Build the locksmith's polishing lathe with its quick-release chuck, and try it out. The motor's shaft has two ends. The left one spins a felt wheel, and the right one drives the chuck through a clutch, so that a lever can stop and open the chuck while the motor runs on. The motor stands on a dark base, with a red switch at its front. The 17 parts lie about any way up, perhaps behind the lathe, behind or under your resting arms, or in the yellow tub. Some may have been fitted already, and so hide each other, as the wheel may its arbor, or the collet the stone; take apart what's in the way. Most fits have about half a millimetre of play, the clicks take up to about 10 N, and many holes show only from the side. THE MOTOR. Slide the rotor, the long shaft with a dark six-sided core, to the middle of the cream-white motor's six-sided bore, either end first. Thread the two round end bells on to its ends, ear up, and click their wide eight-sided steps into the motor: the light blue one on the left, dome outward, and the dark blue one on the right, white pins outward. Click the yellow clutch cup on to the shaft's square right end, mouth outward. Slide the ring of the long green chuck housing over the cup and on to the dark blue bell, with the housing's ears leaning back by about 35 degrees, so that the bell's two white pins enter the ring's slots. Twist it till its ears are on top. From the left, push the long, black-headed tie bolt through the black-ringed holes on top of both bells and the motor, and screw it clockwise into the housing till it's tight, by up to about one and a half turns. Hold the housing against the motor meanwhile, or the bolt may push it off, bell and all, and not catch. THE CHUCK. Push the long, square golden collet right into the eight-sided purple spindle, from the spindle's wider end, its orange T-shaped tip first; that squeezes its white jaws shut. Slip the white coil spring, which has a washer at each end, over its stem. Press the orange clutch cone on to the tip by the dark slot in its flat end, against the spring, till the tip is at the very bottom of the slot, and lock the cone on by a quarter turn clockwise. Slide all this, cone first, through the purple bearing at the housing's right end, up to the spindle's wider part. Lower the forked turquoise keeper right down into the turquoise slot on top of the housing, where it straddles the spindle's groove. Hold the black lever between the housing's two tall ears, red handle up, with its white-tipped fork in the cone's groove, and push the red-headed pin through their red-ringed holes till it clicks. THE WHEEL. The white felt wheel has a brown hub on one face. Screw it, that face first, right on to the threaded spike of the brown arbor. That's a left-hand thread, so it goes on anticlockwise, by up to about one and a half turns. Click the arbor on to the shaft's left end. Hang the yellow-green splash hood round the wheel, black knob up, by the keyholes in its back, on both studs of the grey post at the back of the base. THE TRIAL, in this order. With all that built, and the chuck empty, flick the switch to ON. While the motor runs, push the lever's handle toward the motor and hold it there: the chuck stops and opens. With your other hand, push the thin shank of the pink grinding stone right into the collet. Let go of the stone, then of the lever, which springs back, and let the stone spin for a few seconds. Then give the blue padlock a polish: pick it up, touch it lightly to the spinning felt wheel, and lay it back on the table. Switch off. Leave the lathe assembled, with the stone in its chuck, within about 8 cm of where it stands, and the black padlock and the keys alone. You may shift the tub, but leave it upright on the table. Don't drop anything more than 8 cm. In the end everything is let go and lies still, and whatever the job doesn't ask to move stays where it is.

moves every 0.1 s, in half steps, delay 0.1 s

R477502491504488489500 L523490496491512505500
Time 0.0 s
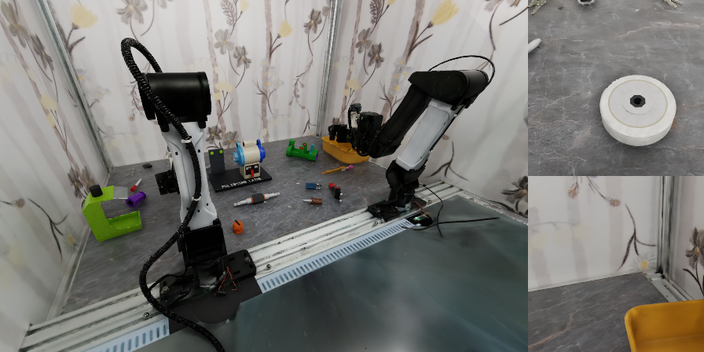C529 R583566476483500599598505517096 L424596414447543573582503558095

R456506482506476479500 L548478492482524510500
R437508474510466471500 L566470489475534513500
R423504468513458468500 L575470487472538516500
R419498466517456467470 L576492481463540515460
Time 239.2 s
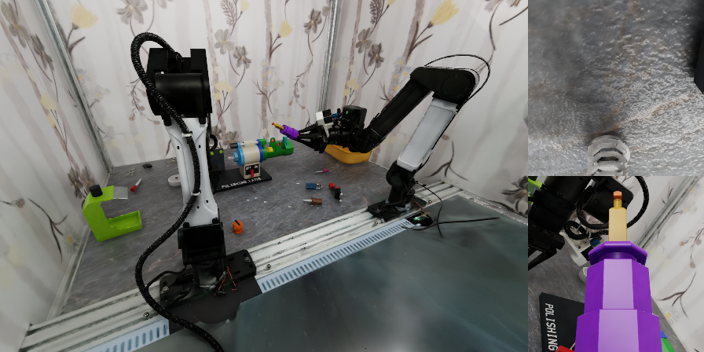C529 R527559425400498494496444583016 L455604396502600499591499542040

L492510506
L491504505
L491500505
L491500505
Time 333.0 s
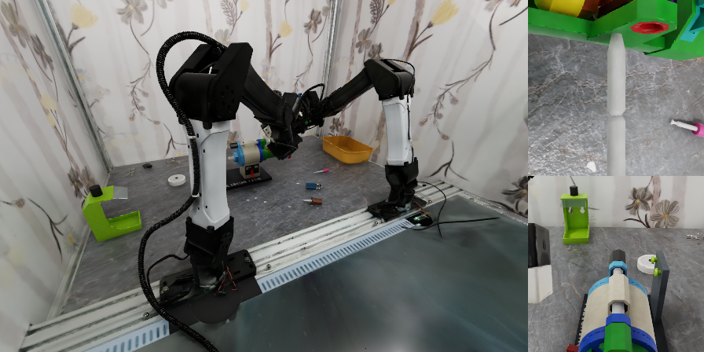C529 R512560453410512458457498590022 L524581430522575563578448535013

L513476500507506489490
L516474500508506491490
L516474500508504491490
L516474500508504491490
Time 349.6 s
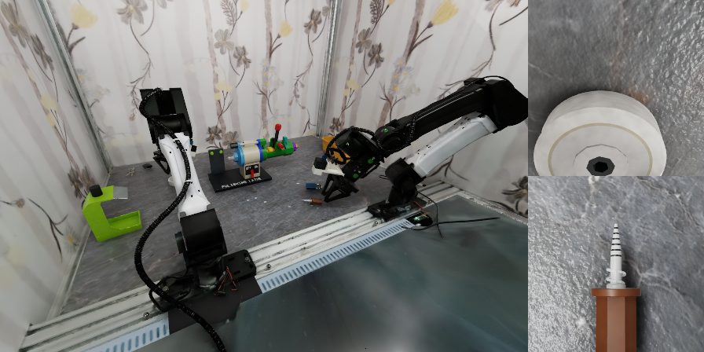C529 R549603395442581502504500600035 L415604429502600496581496442079

R474510501502500506500 L499518521508500504500
R474510501502500506500 L501518517505500503500
R478510502 L500516516
R483508501 L500514516505502503500
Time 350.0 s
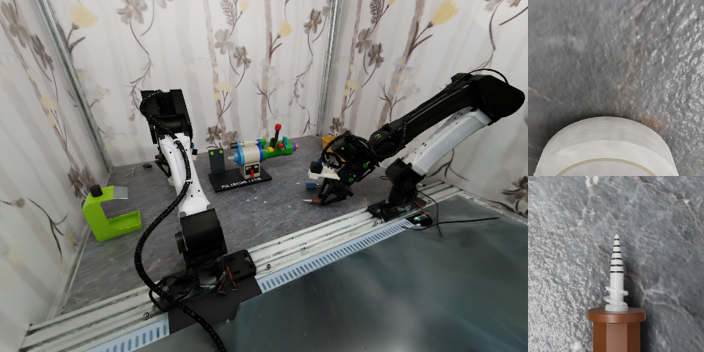C529 R546606395441581502503500600035 L415607430501600497582498442079

R483506501 L502516514
R484510500 L502518512
R487512500 L502514514
R490508501 L502508514
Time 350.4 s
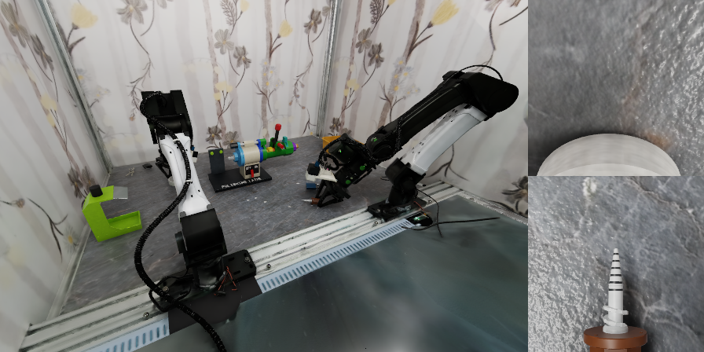C529 R545607395440580502503500600035 L415610430501600498582498442079

R496502501 L502504514
L502500512
L503500510
L503500510
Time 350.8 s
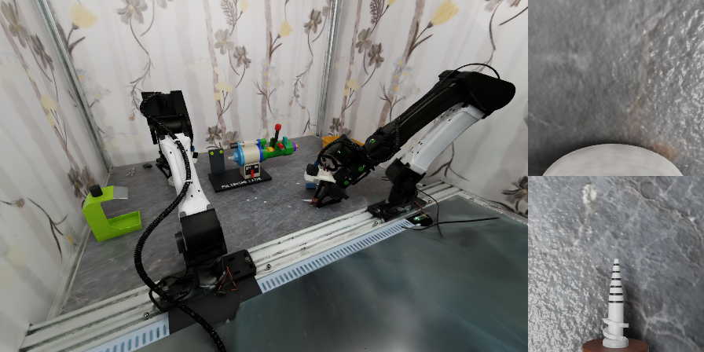C529 R543608395439579502503500600035 L415611430501600498582498442079

L503498510
L502498509
L501498507
L500498503
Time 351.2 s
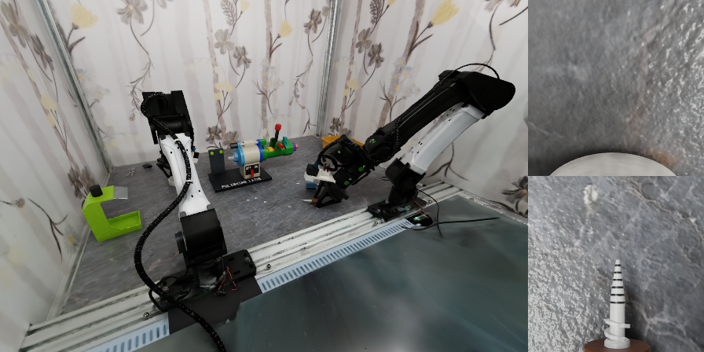C529 R543608395439579502503499600035 L415611431500600499581499442079

hold
hold
hold
hold
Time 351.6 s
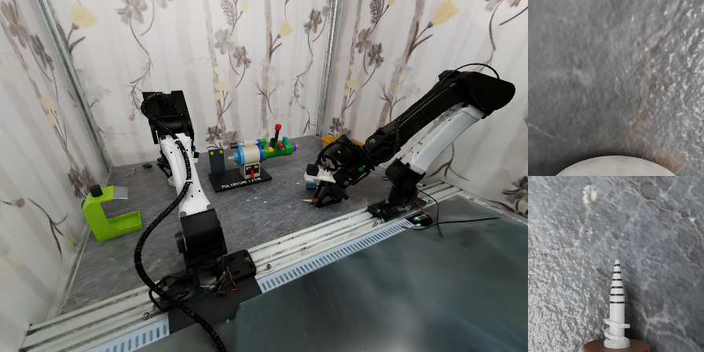C529 R543608395439579502503500600035 L415611431500600499581500442079

R502502499499500498465 L500498500500500500460
R502502499499500498465 L500498500500500500460
R501502502499500498481 L500498500500500500460
R500502500499500498481 L500498500500500500460
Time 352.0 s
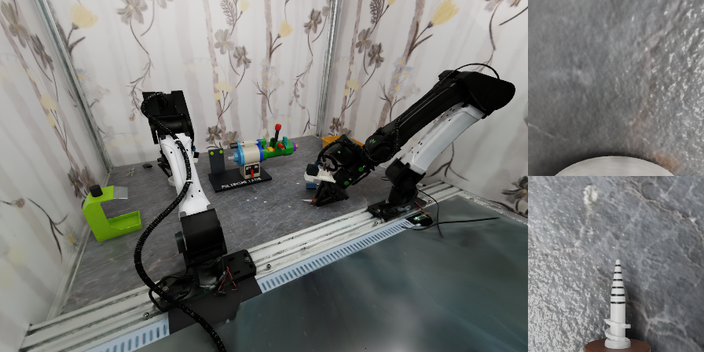C529 R543608395439579502503500600019 L415611431500600499581500442063

R501502502500500500481 L500498500500500500460
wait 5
R481462503507500505490 L508456494503502497490
R461420506515502511490 L515412490503506495490
R438408513523502518490 L528390484509510489490
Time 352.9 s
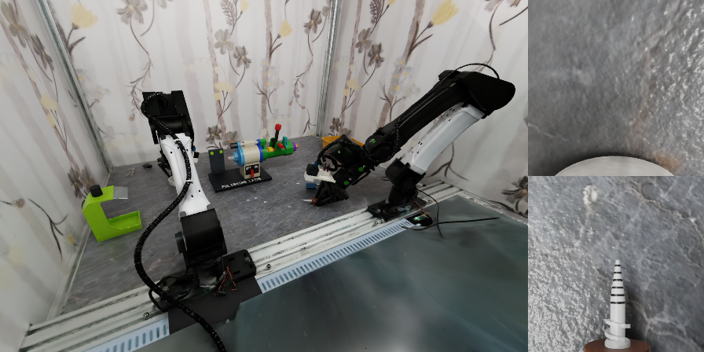C529 R543606395440580504503498600019 L416610430501600498581498442063

R416406515527502527490 L540372482517516486490
R416428518530504527490 L552374475520518483490
R414436519532504528490 L562386469520522478490
R402422520532504536490 L567402468521524475490
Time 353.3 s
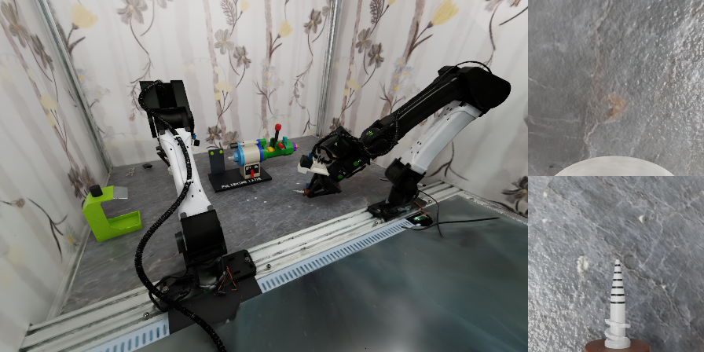C529 R535600397436575513503486599019 L421594428506600504577498436063

R392410520533504543490 L568414469519526473490
R386402520534504544490 L570416468521526472490
R386400520536504546490 L573414465524528472490
R390400518533504546490 L570420468524526472490
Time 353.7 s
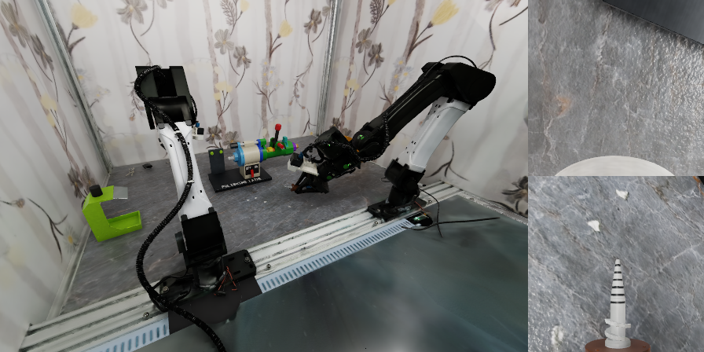C529 R523595399429566524506471596019 L430584423518598509569494428063

R389396517534502547490 L571420467527526473490
R388392515534502547490 L571422467527526470490
R394394513531502547490 L568430469524524472490
R394390513531502547490 L570430468525526471490
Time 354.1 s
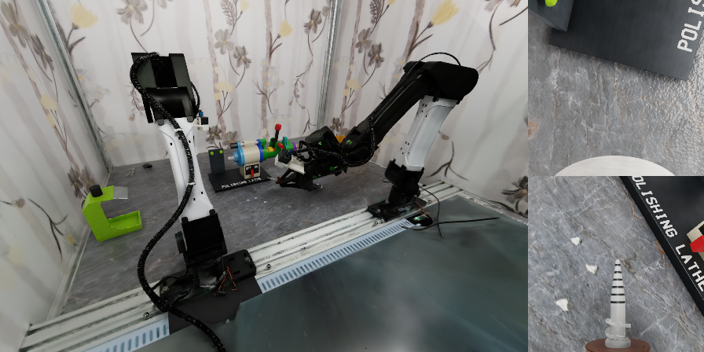C529 R511589402421552533510458590019 L439575418530594515560494420063

R394388513533504548490 L574434467527528470490
R402392511531504547490 L571440467525526471490
R402390511531502547490 L574438467527526470490
R402386511534502547490 L576440466527526470490
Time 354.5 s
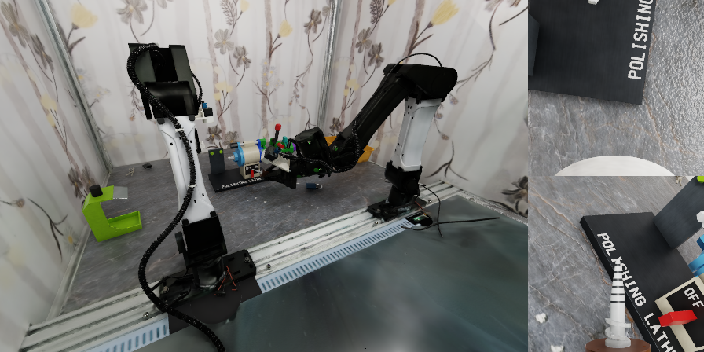C529 R499584404416537540515446583019 L448569414541589518550494413063

R407388510531502547490 L572444468525524471490
R434400508522504539490 L580444465527526467490
R461414506514504533490 L589446460530530464490
R478424505506504526490 L576452466526524468490
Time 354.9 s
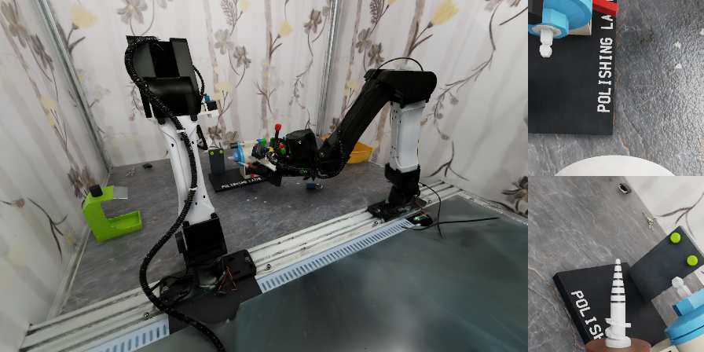C529 R489578404413524543520438576019 L457565408553582520539496408063

R480434504502502524490 L577456467527526467490
R481440503502502522490 L577460470527526467490
R481442503499502521490 L574466470526524468490
R486452502500502518490 L569472476524518472490
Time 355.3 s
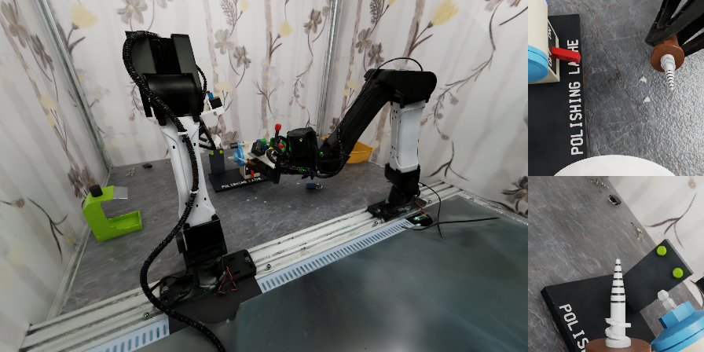C529 R488575405412520543523438575019 L464563404563575519530499405063

R491468502499502511490 L561478486522514476490
R497484500 L555484491519512479490
R500492500 L544486500519508482490
L537486500518506485490
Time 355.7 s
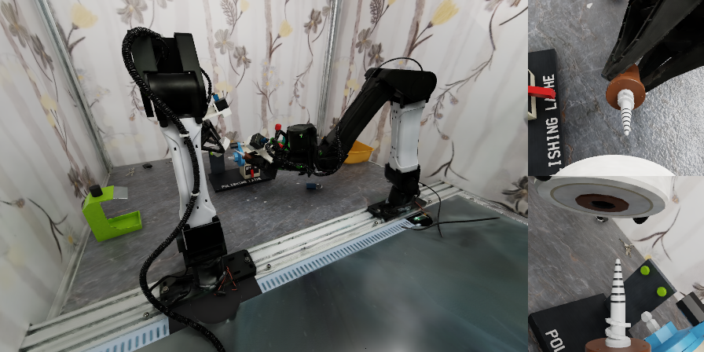C529 R487570405411515544527439575019 L472564400570569517523501403063

L533484502518504485490
L531480500518504485490
L531480500517504486490
L531482500516506484490
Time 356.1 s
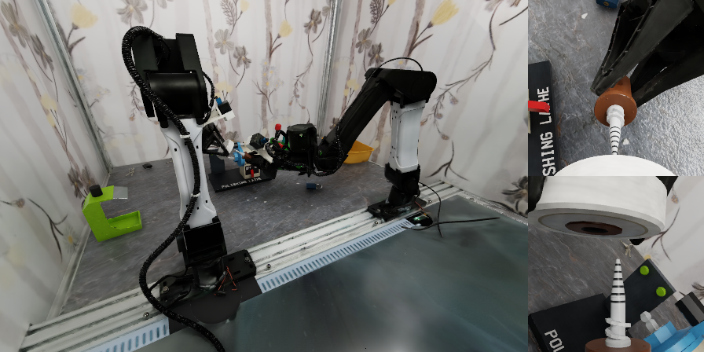C529 R487570405412515544527439574019 L475565400572567517521503402063

L527480501515504487490
L523478502514502488490
L520476502514500488490
L517474502511500488490
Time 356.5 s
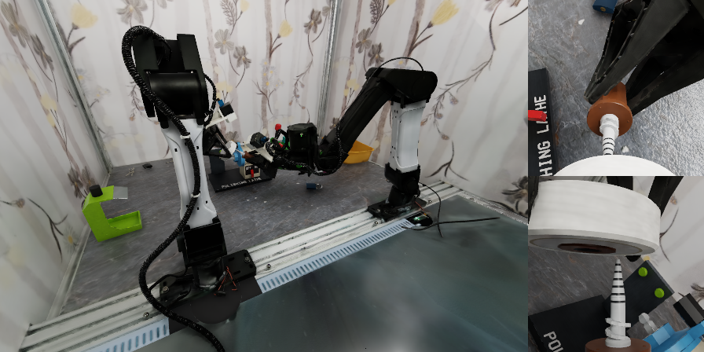C529 R487569405411514544528439574020 L476566400573566517519505402063

R499504498 L516474500511500488490
R499504498 L516476500508500488490
L514478498508500491490
L510484499506500492490
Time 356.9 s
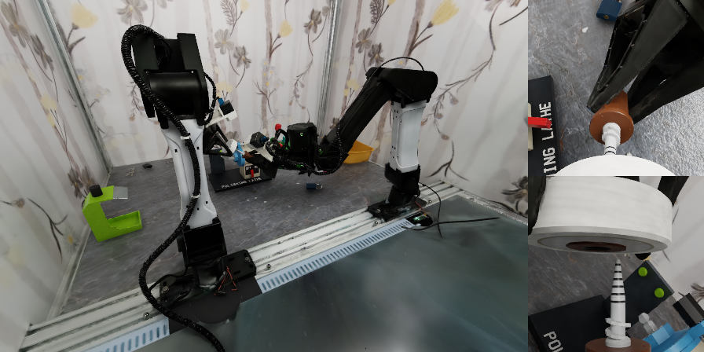C529 R487569405412514544528439575020 L478564400575563520519507402063

L507492499503502495490
L504498499
hold
hold
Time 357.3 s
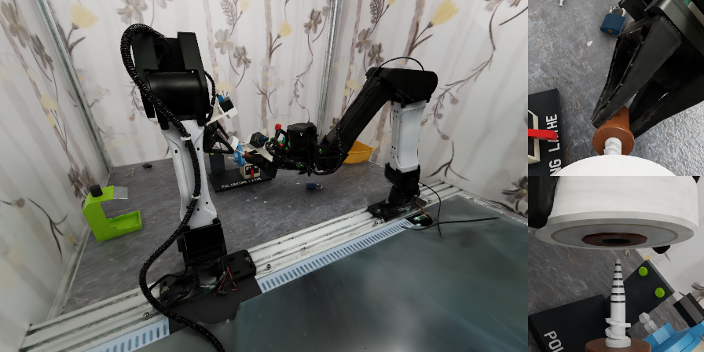C529 R487569405412514544527439575020 L478562400576561521519510402063

hold
hold
hold
L498504501
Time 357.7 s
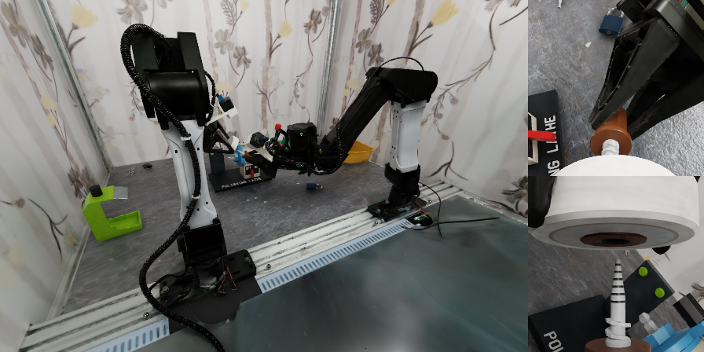C529 R487569405412514544527439575020 L479562400577561520519509402063

L498504501
L498504501
L498504501
L498504501
L498504501
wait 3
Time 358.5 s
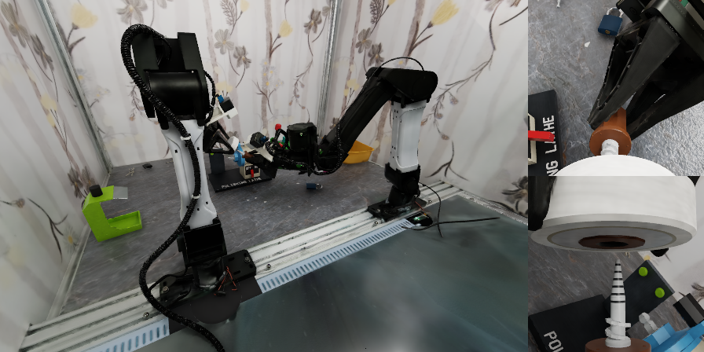C529 R487569405412514544527439575020 L479563400577561520519508402063

hold
L500500503
L501502504
L502502509
L502504512
L503506513
L504506515
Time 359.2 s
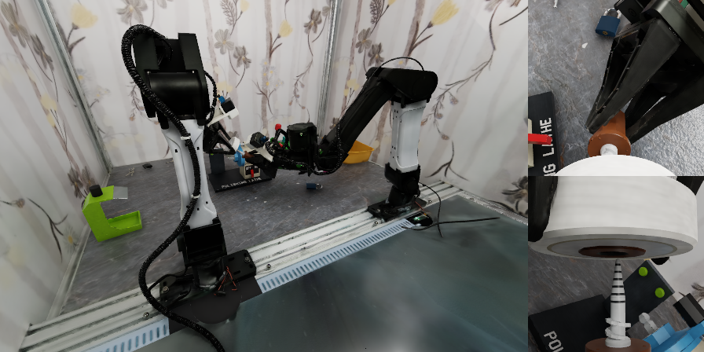C529 R487569405412514544527439575020 L480563400577561519518508402063

L507508512
L512512511
L513516510
L515514508
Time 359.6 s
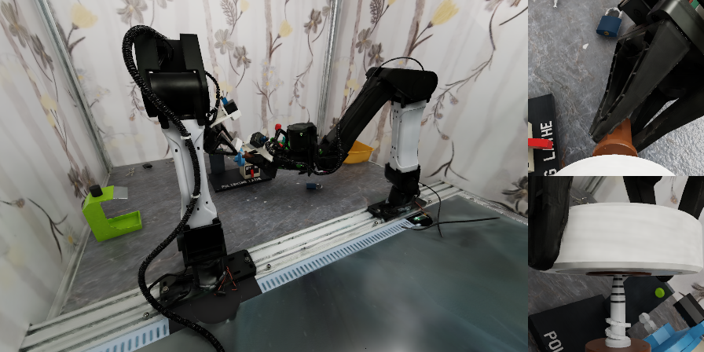C529 R487569405412514544527439575020 L482565401577561518517507402063

L508506509
L506502508
L506500508506498501490
L508502506506498501490
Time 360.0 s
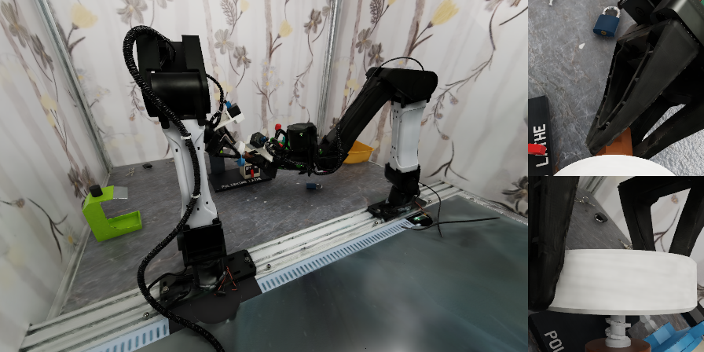C529 R487570405412515544527439575020 L483567402577561517517505402063

L509500508508498501490
L508500506508498501490
L507498505508498501490
R500494500 L505494503507498502490
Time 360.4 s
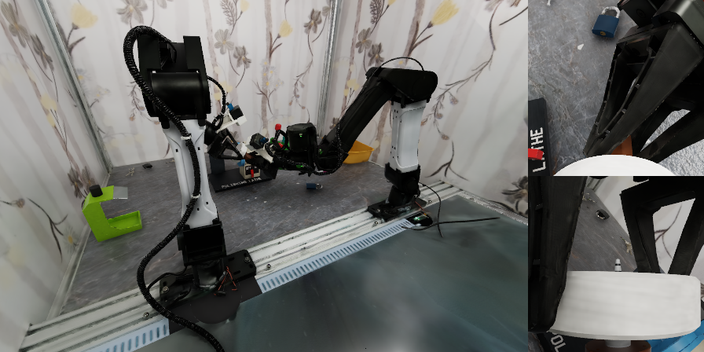C529 R487571405412516544527439575020 L485569402577561517518506402063

R500494500 L505494503506500501490
R500494500 L504494502
R500494500 L501494502
R500496500 L501494502
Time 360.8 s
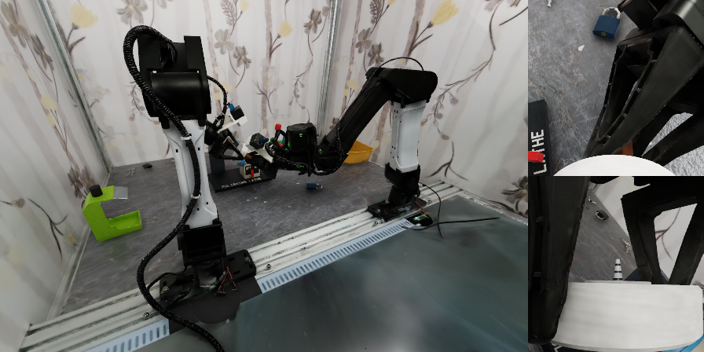C529 R487570405412515544527439575020 L485569402577561518517506402063

L501494502
L501494502
L500494503
L498496501
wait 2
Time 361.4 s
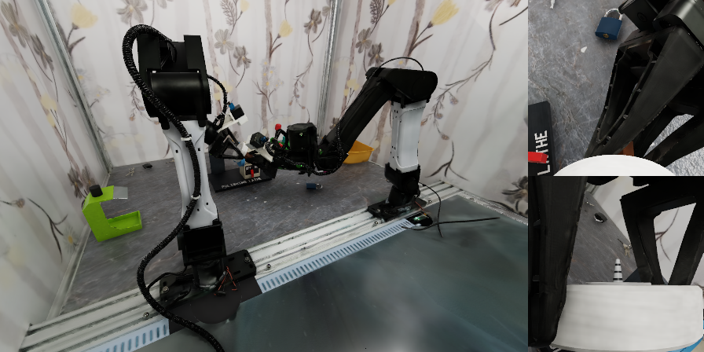C529 R487570405412514544528439575020 L485568403577561519517508402063

hold
R497492497501498504490 L502500499
R495484494501496507490 L504502499
R494476492499496508490 L504502499
R492472491499496511490 L504504499
R491470489499494511490 L504506499
R490464488499494514490 L504506499
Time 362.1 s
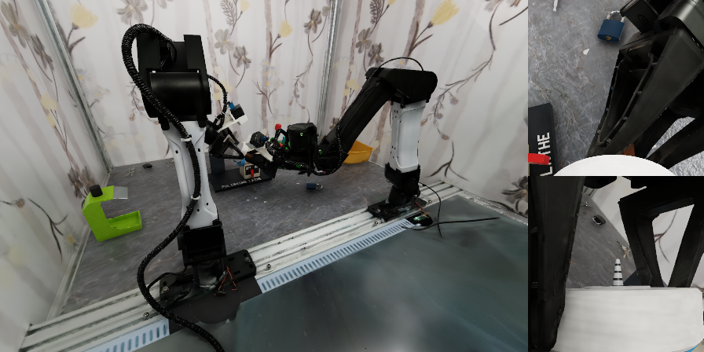C529 R487569405411513544528440575020 L486568403577560520518509402063

R488460486500492516490 L506508498496502501490
R488456486498492517490 L506508498
R488456486498492517490 L505508496458474491490
R488456486498492517490 L506508498422446482490
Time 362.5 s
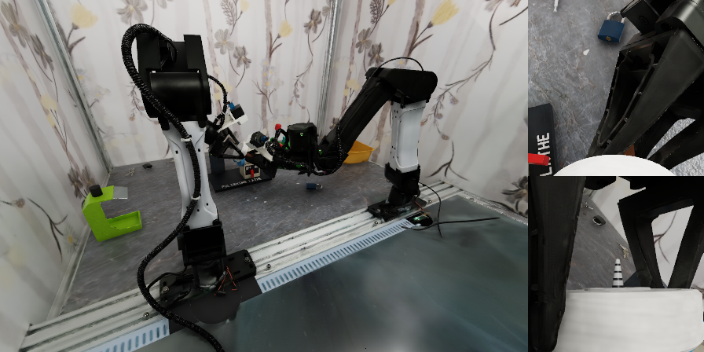C529 R487569405411513544528440575020 L486568403577560520521506402063

R488456486498492517490 L506508498392422473490
R488456486498492517490 L504508499378410469490
R488458486498492517490 L504508499369404468490
R488458486500492516490 L506508498365402467490
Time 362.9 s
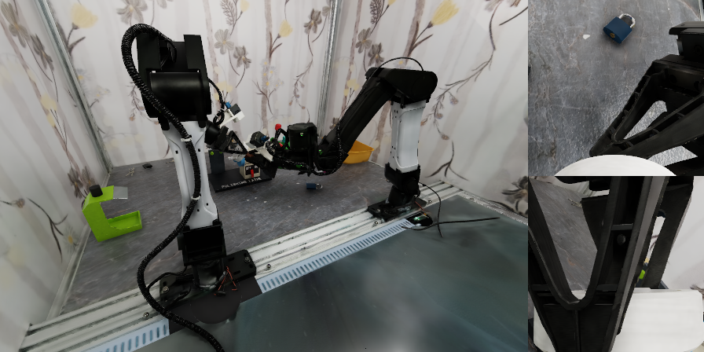C529 R487569405411513544528440575020 L486567402578560520553455428063

R488460486499492514490 L505508496362400466490
R488460486499492514490 L505508496361398465490
R490460488499494514490 L506508498362398466490
R490460488499494514490 L504508499362398466490
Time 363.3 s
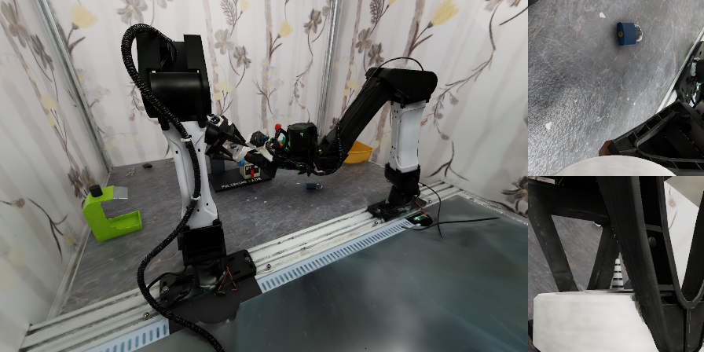C529 R487569405411513544528440575020 L487566402578560520561421501063

R490462488499494514490 L504510499362400466490
R490464488499494514490 L504512499361400465490
R491464489500494513490 L504512499361400465490
R491464489500494513490 L504512499361398465490
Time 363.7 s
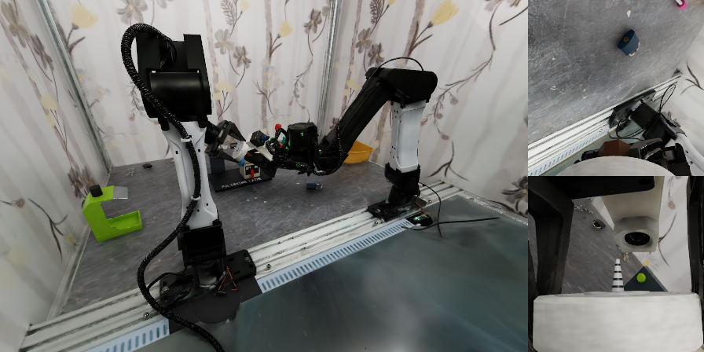C529 R486568405411512544529440575020 L487566403578559520529437572063

R491466489499494511490 L504512499360398466490
R491466489499494511490 L503514497360398466490
R491466489499494511490 L503514497360398466490
R491466489499494511490 L503514497360398466490
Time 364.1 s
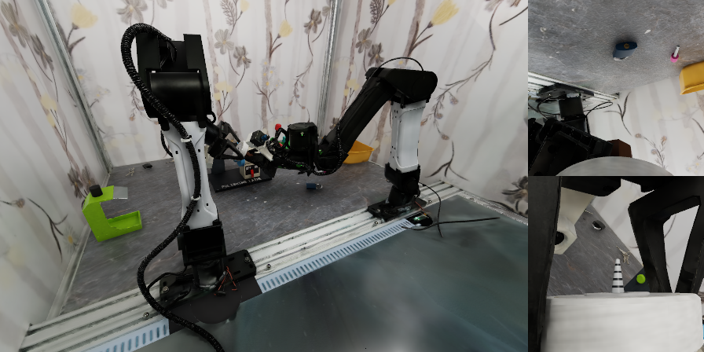C529 R486568405411512544529440575020 L487566404578559521479494597063

R491468489499494511490 L503514497396426475490
R491468489499496511490 L504514499432454484490
R500500500500500500490 L500500500500500500490
L500500500500500500490
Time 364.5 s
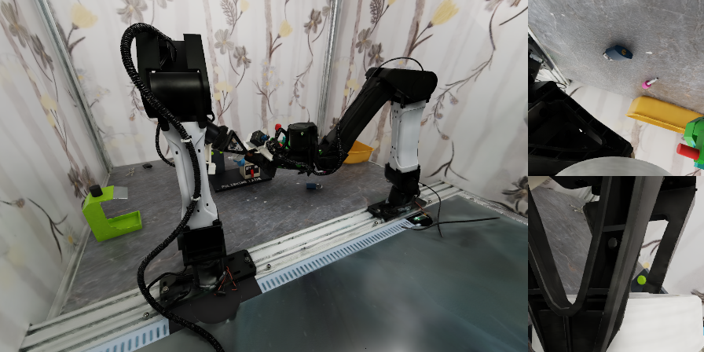C529 R486568404411512543528440575020 L486566404578560521455529584063

hold
hold
L501504502
L501504502
